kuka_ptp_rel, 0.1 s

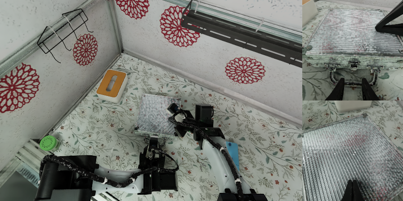R joints 28 134 100 -22 -39 -41, 443 58 76, 11 77 -62, 99 -12 3, 0. L joints -58 115 58 -19 -62 -73, 308 74 52, 83 34 -44, 38 -93 0, 29. Camera 154 -3 764, 42 24 -87, 49 -87 -1

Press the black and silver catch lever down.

L: PTP_REL {A1 -0.05, A2 -0.10, A3 0.10, A4 -0.30, A5 -0.01, A6 -0.15}
L: GRIP(30.3)
